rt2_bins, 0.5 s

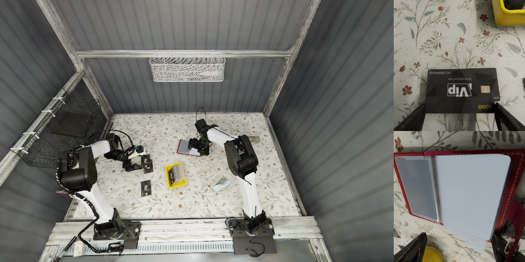R 403 -53 33, 6 40 -91, -15 -90 -40, 78. L 342 263 42, 14 -61 -78, -98 -20 -2, 84. Camera -124 -59 886, 63 -1 -78, -2 -100 -1

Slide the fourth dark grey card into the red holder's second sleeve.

0 127 122 128 146 125 126 74 154 91 141 130 128 114 46
